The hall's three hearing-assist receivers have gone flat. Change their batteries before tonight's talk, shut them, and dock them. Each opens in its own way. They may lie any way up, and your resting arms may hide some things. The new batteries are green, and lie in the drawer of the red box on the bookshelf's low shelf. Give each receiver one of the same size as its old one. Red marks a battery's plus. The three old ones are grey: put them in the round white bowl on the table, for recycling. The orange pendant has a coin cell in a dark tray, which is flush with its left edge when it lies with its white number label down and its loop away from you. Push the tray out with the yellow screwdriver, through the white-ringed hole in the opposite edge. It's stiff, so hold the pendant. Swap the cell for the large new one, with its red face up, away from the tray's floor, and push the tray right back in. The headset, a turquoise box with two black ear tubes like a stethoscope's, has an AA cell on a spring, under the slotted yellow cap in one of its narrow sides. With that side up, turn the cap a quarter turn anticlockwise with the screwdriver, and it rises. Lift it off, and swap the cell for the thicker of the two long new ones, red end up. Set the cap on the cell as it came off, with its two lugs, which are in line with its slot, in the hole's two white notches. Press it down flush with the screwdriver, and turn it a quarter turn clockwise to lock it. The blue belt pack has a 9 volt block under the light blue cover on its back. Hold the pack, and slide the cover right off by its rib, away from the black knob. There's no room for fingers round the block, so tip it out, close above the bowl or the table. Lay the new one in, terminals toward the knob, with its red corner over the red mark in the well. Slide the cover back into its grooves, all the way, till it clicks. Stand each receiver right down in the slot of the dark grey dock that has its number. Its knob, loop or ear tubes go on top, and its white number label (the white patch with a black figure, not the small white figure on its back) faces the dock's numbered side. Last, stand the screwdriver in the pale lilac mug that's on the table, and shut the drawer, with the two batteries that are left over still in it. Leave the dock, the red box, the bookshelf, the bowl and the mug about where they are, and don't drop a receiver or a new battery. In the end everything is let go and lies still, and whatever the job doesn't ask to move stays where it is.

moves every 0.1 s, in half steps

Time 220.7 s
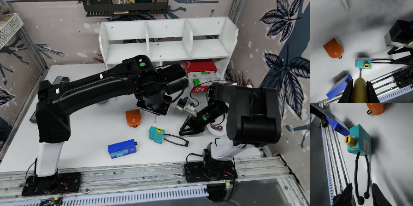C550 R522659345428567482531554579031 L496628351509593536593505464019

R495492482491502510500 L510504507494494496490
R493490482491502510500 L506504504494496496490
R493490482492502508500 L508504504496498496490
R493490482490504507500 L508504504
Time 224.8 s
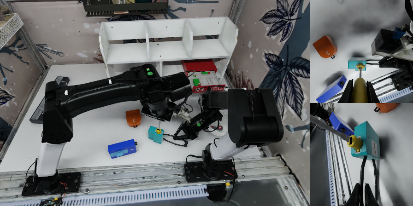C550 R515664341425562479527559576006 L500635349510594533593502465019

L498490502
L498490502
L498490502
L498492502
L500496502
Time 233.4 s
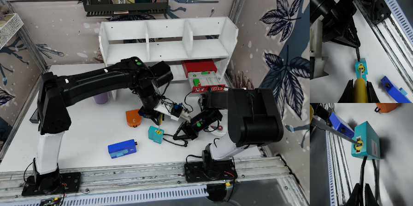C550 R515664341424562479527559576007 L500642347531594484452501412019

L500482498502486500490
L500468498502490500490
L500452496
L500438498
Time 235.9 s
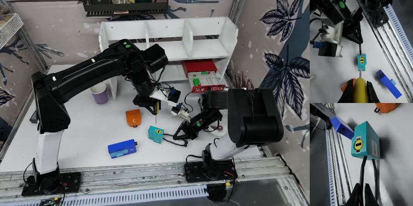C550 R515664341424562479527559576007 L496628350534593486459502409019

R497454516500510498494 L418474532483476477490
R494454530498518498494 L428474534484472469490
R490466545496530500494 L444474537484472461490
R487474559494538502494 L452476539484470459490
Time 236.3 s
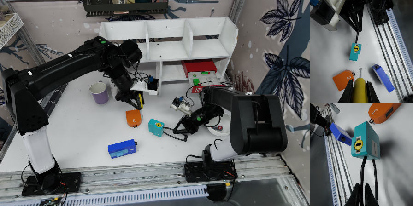C550 R515658346424564486535557574007 L480628356545587482476492403019

R484478575496544502494 L454480540484470457490
R481476589500548504494 L454480540484468457490
R477474597504550504494 L454476542484470457490
R472474603508550504494 L453472546486470457490
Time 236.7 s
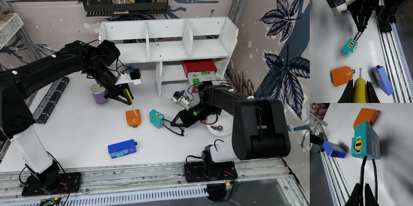C550 R513656355423564500551560562007 L471628364562577483494483402019

R466478604510550505494 L453470554486470457490
R464486606510552501494 L451472555484470459490
R477494585510542501494 L468472538492480468490
R473498587510542499494 L468474538492482469490
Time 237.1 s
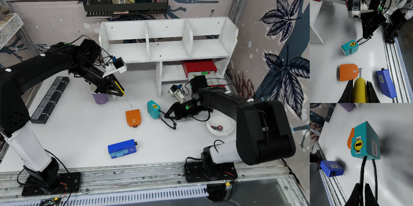C550 R507655364425564513561562549007 L462627373576565490508475403019

R469498594514546499494 L464476544490480469490
R469498584516538499494 L468482536489484473490
R465500594516544499494 L477492525493490482490
R462498606518550499494 L496500506495498488490
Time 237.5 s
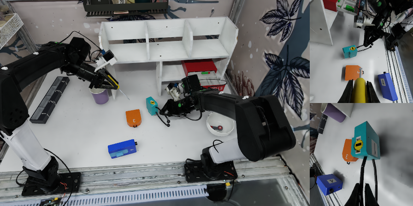C550 R501658371429567522569561538007 L457624379582556495514471405019

R469492594520542499494 L504502496496502492490
R471486599522542501494 L502502496498502494490
R472476601526542501494 L502506496
R469476598526540501494 L500506496
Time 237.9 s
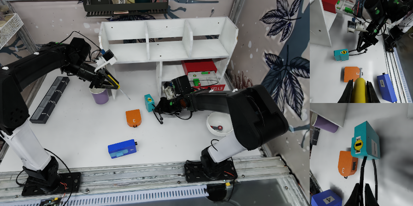C550 R495661377434568531575560528007 L458623379584554494513470406019

R477476587524536501494 L500506496
R490482578522532501494
R494488570520528501494
R497486562520522501494
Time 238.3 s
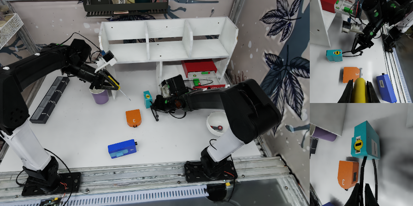C550 R493661382436567537577560523007 L458624379584554493512469406019

R499492552518518501494
R504496544516516499494
R504500540516514499494
R506504536516514499494
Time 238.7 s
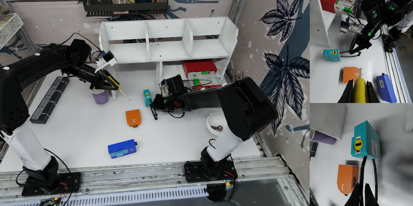C550 R492662384437566540577560523007 L458624379584554493512469406019

R506510534514512499494
R508514531514512497494
R509512527512512497494
R511510523510512497494
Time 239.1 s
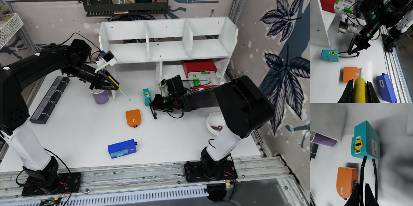C550 R491663386436564542576560523007 L458624379584554493512469406019

R513510521508512494494
R513508521508512494494
R513508521508512494494
R513510521508512494494
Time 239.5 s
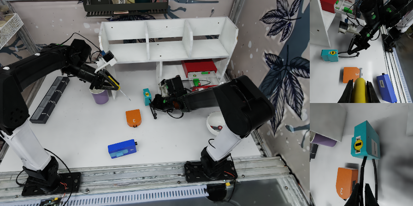C550 R491663386436564543576560524007 L458624379584554493512469406019

R513508519508512494494
R511506515506510496494
R509504511504508496494
R506502506
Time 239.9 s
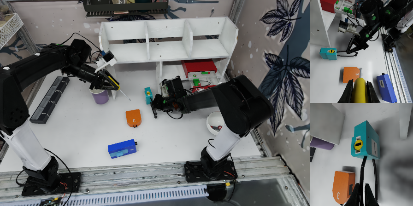C550 R492664388439564547578558522007 L458624379584554493512469406019

R504502504
hold
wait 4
R500504498
R500502498500498500526
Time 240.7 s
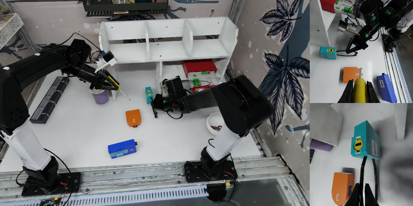C550 R493664389440564548579558521009 L458624379584554493512469406019

R500502498500498500526
R498502498500498500520
R496494498
R496492500
R496494500
R506484494
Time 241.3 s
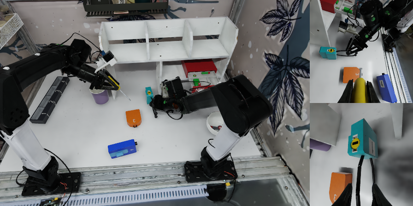C550 R493665388441565548580557520031 L458624379584554493512469406019

R519474489
R527466481
R529460476
R517468477504496502507
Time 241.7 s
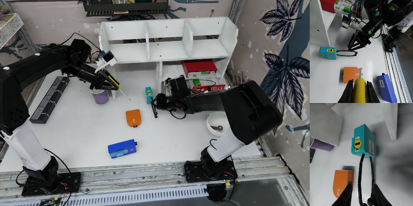C550 R496660387441563550579557522032 L458624379584554493512469406019

R503480476504492500507
R491474475516488501500
R485460473530484502500
R477442473544480502500
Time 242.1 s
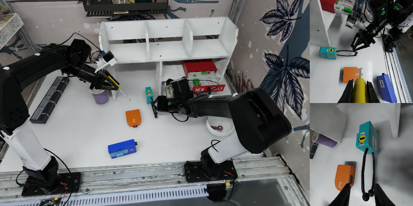C550 R497659383439562550579555527037 L458624379584554493512469406019

R473426482552478505500
R475420489556480505500
R476420491558480505500
R475422487558480505500
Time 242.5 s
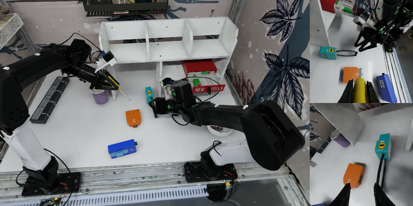C550 R493649378431548555573546551037 L458624379584554493512469406019

R475420487558480505500
R473420486560480505500
R473422486560480505500
R467428488560482505500
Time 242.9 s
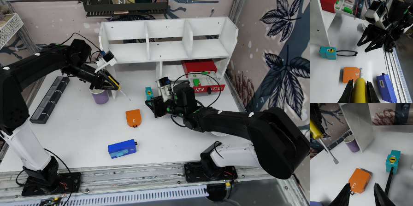C550 R489642375425533557566532568037 L458624379584554493512469406019

R460434490560482505500
R454440493560482505500
R450450497560482505500
R452454499558484507500
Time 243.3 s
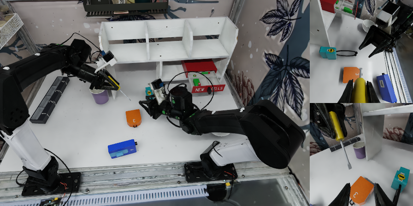C550 R482639373419521555558513581037 L458624379584554493512469406019

R456450498556486509500
R468446498545490510500
R474444497541492512500
R476450497536492510500
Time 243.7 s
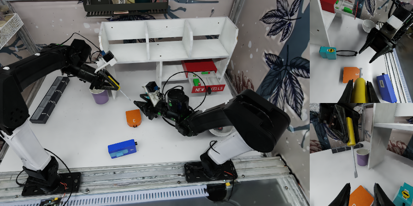C550 R477636373416512553553500585037 L458624379584554493512469406019

R476462497532492508500
R482468497524494507500
R482466497524494509500
R480464495524494509500
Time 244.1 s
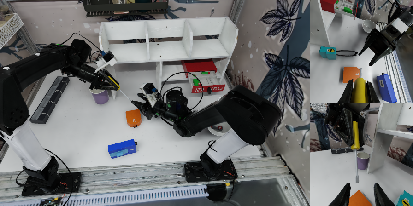C550 R474635373415506552551490585037 L458624379584554493512469406019

R478466495524492507500
R480466495522492507500
R484464497518494509500
R486464497514494509500
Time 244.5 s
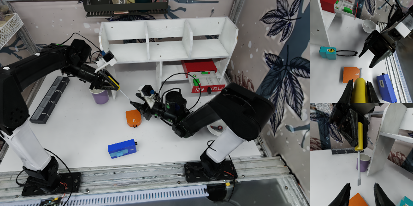C550 R473635373414503550549485586037 L458624379584554493512469406019

R488466497512496509500
R490468497510496509500
R490470497508496508500
R490472499506496508500
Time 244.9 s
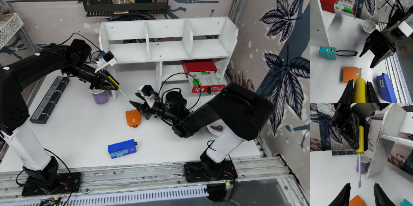C550 R472634373413501550549483586037 L458624379584554493512469406019

R490474499506496506500
R494482500504498504500
R498492498
R500500498
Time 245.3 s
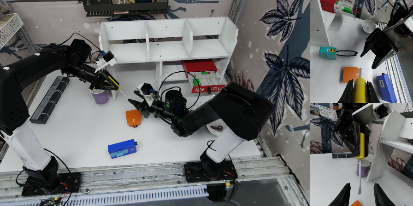C550 R471631373413498549548482586037 L458624378584554493512469406019

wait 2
R483500509498504502500
R469502518498506504500
R471502520498506504500
R477502525496508502500
